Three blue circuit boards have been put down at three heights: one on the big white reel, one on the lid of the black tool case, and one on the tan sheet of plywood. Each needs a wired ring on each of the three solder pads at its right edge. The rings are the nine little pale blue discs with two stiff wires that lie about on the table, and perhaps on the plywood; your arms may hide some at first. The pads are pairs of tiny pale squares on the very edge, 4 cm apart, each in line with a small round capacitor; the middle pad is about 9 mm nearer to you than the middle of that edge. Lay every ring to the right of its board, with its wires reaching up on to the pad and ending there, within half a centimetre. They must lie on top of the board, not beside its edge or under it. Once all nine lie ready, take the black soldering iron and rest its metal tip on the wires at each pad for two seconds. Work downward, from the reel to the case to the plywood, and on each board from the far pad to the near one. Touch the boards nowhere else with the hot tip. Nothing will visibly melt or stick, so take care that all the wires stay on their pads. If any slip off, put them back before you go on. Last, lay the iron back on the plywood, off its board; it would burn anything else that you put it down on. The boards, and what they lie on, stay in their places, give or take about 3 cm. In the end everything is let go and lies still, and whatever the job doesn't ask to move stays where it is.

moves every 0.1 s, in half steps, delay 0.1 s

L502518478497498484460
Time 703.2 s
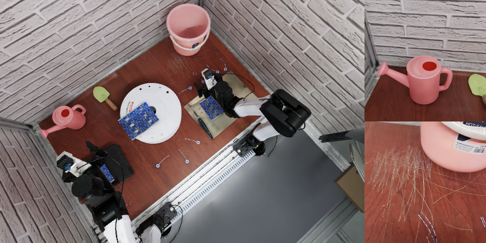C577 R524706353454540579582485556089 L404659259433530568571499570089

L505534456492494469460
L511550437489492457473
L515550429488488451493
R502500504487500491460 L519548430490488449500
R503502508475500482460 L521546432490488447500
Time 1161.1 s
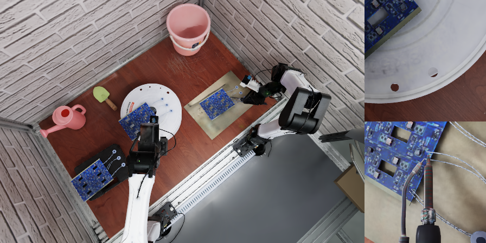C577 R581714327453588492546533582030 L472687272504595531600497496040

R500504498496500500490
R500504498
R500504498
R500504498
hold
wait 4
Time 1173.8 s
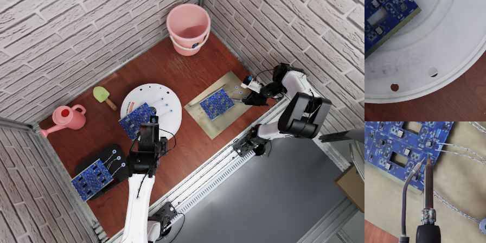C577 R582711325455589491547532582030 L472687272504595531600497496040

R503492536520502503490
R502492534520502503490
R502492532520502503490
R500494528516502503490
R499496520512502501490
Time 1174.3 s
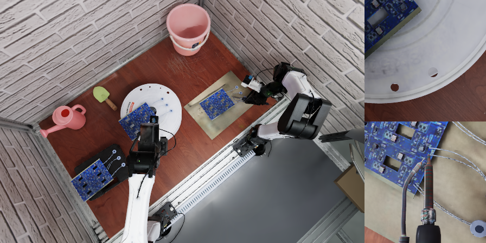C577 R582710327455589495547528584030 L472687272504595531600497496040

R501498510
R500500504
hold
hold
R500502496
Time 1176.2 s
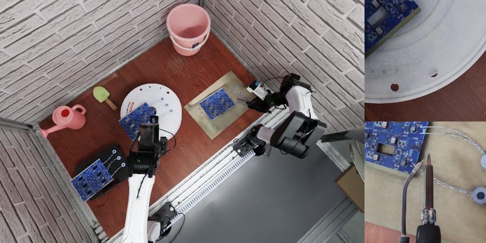C577 R586710320457590510561521577030 L472687272504595531600497496040

R495514486486500507490
R495516486484498507490
R495514486486498507490
R495510488488498505490
R495506490492498503490
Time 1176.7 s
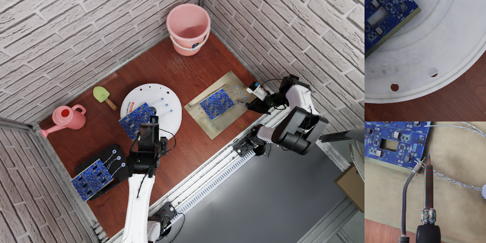C577 R586712319455589506561526575030 L472687272504595531600497496040

R497504492494498502490
R497504492494498502490
R497504492494498502490
R497504492494498502490
R497502492
R498502494
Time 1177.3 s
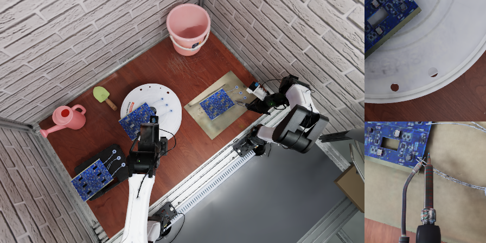C577 R585713318454589504561529574030 L472687272504595531600497496040

R498500496
hold
hold
hold
hold
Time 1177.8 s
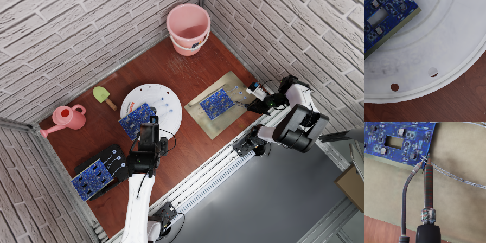C577 R585713318453588502560530574030 L472687272504595531600497496040

hold
R500500500
R498500498
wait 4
R498502496498500500490
R498504496496500502490
R498506496
R498506496494500502490
R498508496494500502490
R498506496494500502490
R498506496
R498506498
R498506498494500502490
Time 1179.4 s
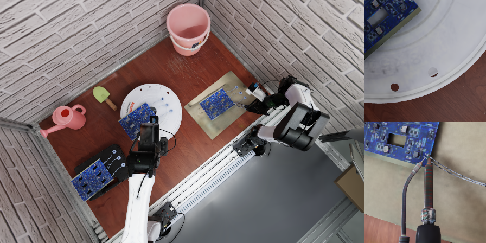C577 R585714317452588500560533573030 L472687272504595531600497496040

R500506498
hold
hold
hold
hold
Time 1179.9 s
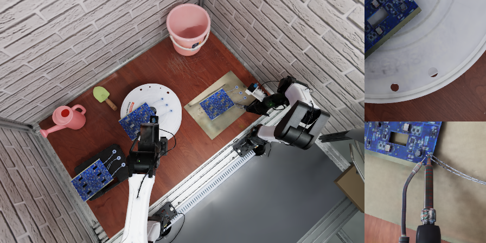C577 R584714316451587498559535573030 L472687272504595531600497496040

hold
hold
hold
hold
hold
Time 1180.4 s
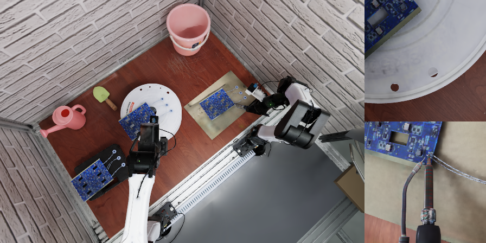C577 R584714316451587498559535573030 L472687272504595531600497496040

hold
hold
hold
hold
R500500500
hold
hold
hold
hold
R500502500498500500490
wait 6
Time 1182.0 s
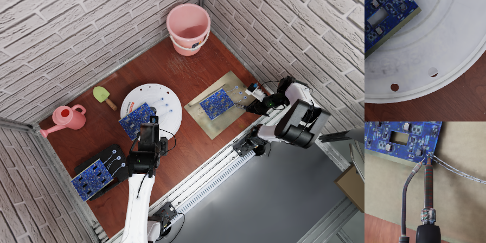C577 R584715316451587497559536572030 L472687272504595531600497496040

hold
hold
R500502498498500500490
R500504498
R500504498
R500504498
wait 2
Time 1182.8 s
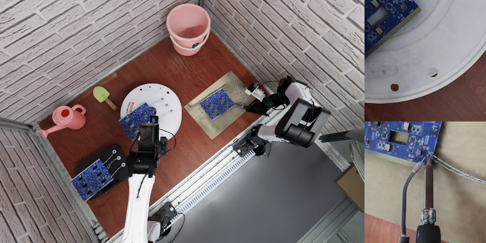C577 R584715316450587497559536572030 L472687272504595531600497496040

hold
hold
hold
hold
hold
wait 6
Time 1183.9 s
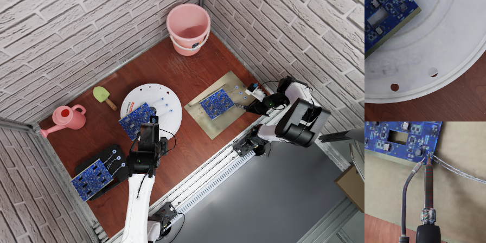C577 R584715316450587497559536572030 L472687272504595531600497496040

hold
hold
hold
hold
hold
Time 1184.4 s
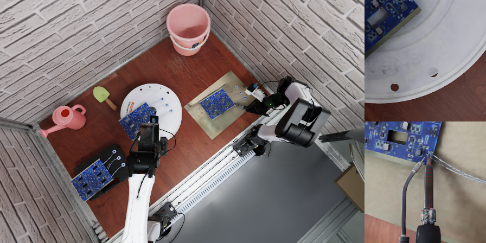C577 R584715316450587497559536572030 L472687272504595531600497496040

hold
hold
hold
hold
hold
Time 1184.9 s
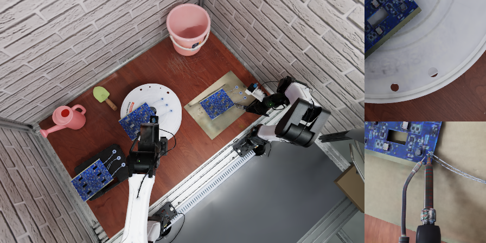C577 R584715316450587497559536572030 L472687272504595531600497496040

hold
hold
hold
hold
hold
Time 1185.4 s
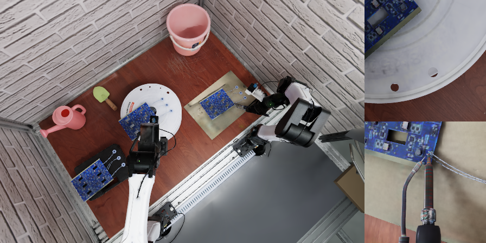C577 R584715316450587497559536572030 L472687272504595531600497496040

R500488504506500498490
R503478510516500493490
R507470514523500490490
R511462519529500488490
R507468520524502492490
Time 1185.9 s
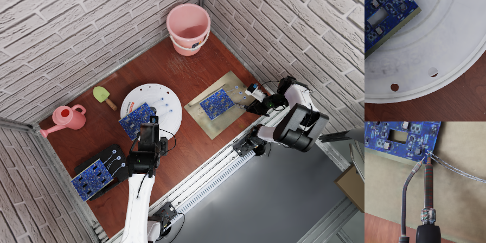C577 R585714316454589501560530575030 L472687272504595531600497496040

R503476516516502497490
R501484512508502501490
R501486512506502504490
R501486512508502503490
R499486512506502504490
R499486512506502504490
R499488512508500503490
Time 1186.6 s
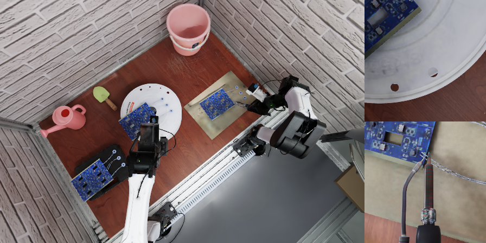C577 R585712317457590506561524576030 L472687272504595531600497496040

R499490512506500502490
R499492508
R500496506
hold
hold
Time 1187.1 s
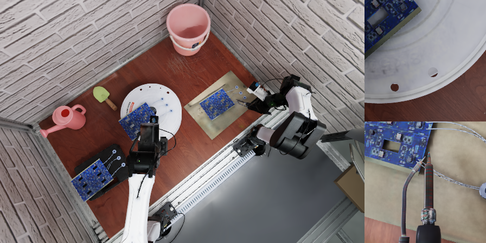C577 R585710319456590508561523576030 L472687272504595531600497496040

hold
R478492502
R460486503
R450482504
R466486502498508502490
R472492504496510502490
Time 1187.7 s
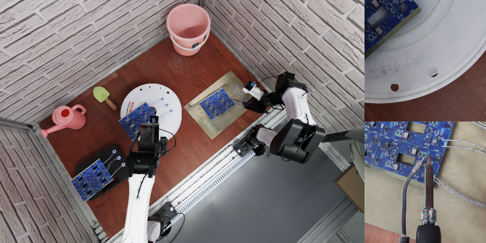C577 R581708319457590508557521579030 L472687272504595531600497496040

R476494504496510502490
R474494504498508500490
R478492508500508500490
R483494509500508500490
R485496509500508500490
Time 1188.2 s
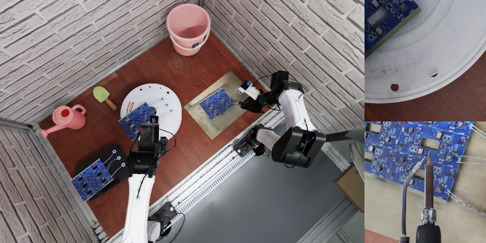C577 R575706318456589507558523578030 L472687272504595531600497496040

R485494513502508500490
R485494515502506500490
R491496515504506500490
R497496516504506500490
R501498516504506498490
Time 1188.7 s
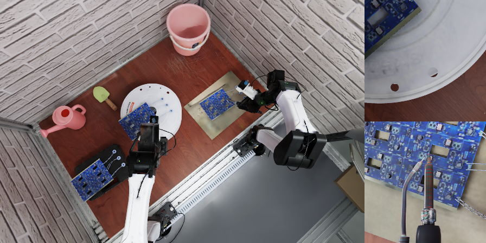C577 R572705318455589506559524577030 L472687272504595531600497496040

R501498514504504498490
R501498514506504498490
R501498516506504498490
R501498514
R503500510
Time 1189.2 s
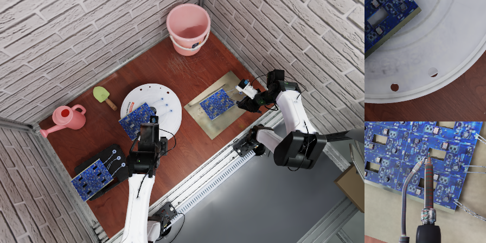C577 R571705319456589508560524576030 L472687272504595531600497496040

R502500506
R502502502
hold
hold
hold
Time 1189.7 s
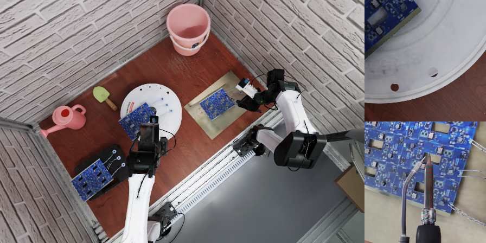C577 R571705320456589509561522576030 L472687272504595531600497496040

hold
hold
R477500488489502489490
R450500478478506478490
R434498471475510464490
R438498474479522455490
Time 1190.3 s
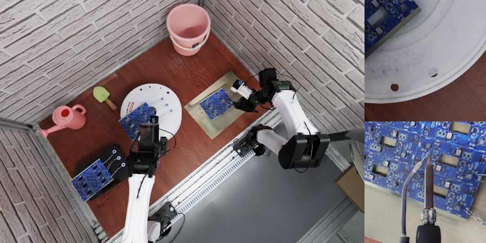C577 R567705318460592504558522578030 L472687272504595531600497496040

R444502478493528452490
R448506480505532454490
R449510484523530460490
R447512492536530467490
R444518500549528480490
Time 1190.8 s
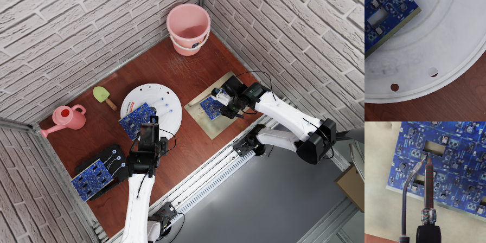C577 R549705308487599502561507579030 L472687272504595531600497496040

R440522508556528492490
R443526514559528508490
R451532518557526516490
R455530519556526526490
R451522522555522534490
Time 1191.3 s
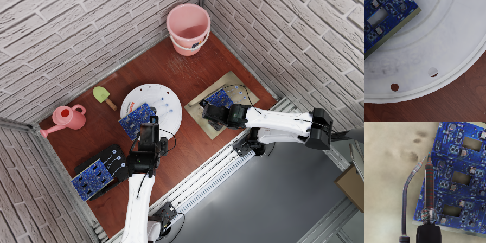C577 R538709302491596527563484576030 L472687272504595531600497496040

R447518522553522540490
R443514522553522544490
R445510520549522545490
R449504520543520545490
R460496523535518540490
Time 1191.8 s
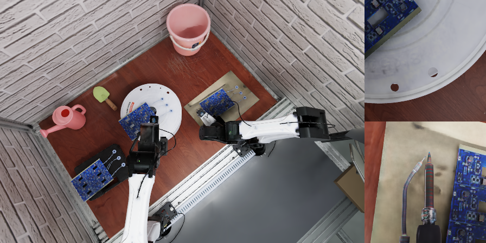C577 R529717300475581554570476567030 L472687272504595531600497496040

R472496524526516530490
R484500523520514523490
R493508521517512515490
R499512518515510511490
R501514516513508507490
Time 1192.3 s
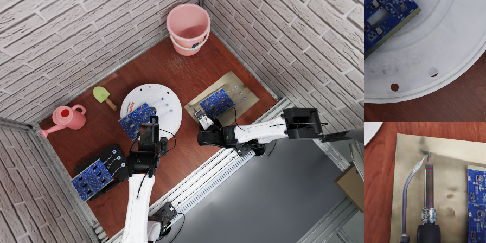C577 R524718301468572562576480562030 L472687272504595531600497496040

R501512516513508507490
R501510514513506507490
R503504514510506505490
R505500516510506505490
R507498516510506503490
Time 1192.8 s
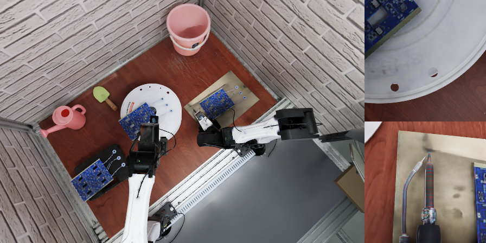C577 R523721301467570563577481562030 L472687272504595531600497496040

R509498515510506501490
R511500515510506501490
R509500513510506501490
R507500512506504500490
R502498506
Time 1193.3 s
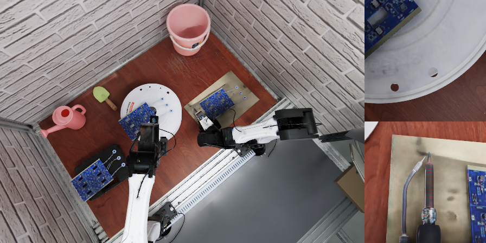C577 R524721302467568566578480560030 L472687272504595531600497496040

R500498504
R500498500
hold
R500504500
R500510500
R500514498
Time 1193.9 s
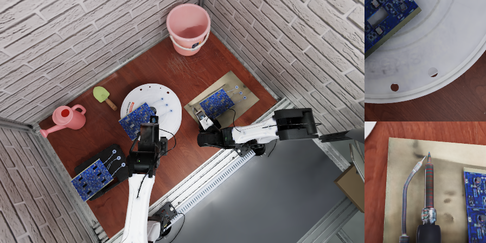C577 R524721302467567567578480559030 L472687272504595531600497496040

R500516500
R500512500500500500514
R500506500500500500510
R500502500500500500509
R502504498
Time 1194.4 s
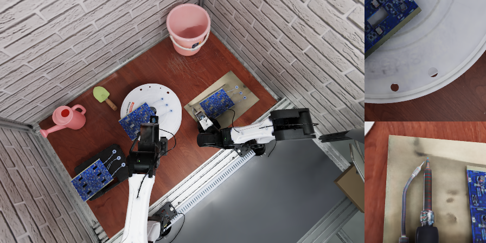C577 R524723302467566567579480559040 L472687272504595531600497496040

R502506498
R502506498
R502506498
R502490498
R502472498
R502446498
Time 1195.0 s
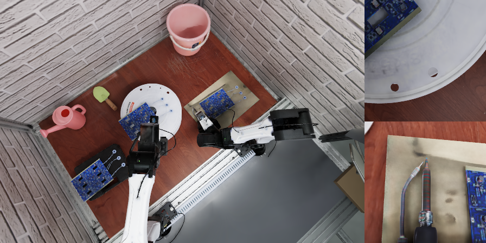C577 R524723303468566567578479558039 L472687272504595531600497496040

R496424496
R496412496
R504414498
R510444499499500492500
R514472499499500492500
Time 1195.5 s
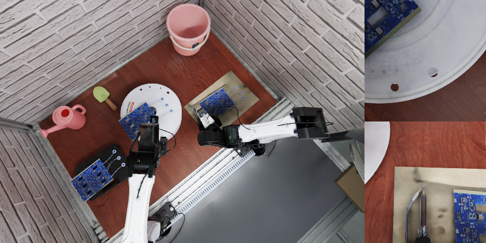C577 R522708303465565567579482558039 L472687272504595531600497496040

R514494499499500490500
R508494499
R502492498
R498490498
R496490498
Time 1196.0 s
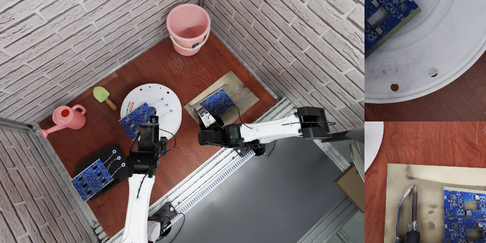C577 R524707303469567567579478558039 L472687272504595531600497496040

R496490498
R498494498
R498496498
hold
hold
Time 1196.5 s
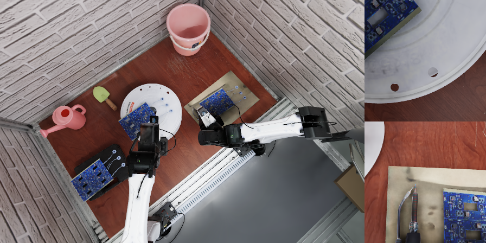C577 R524706303468567567579479558039 L472687272504595531600497496040

hold
hold
hold
hold
hold
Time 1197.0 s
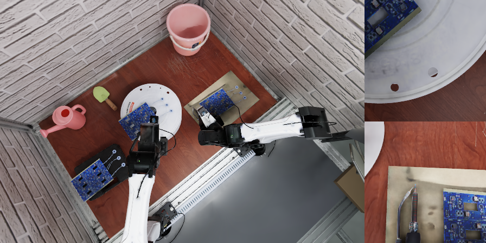C577 R524706303468567567579479558039 L472687272504595531600497496040

hold
hold
hold
hold
hold
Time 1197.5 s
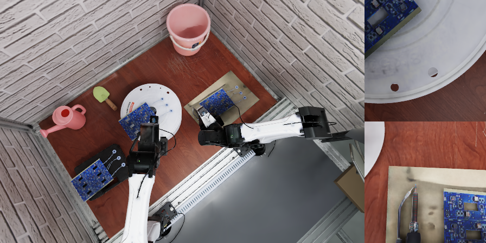C577 R524706303468567567579479558039 L472687272504595531600497496040

done
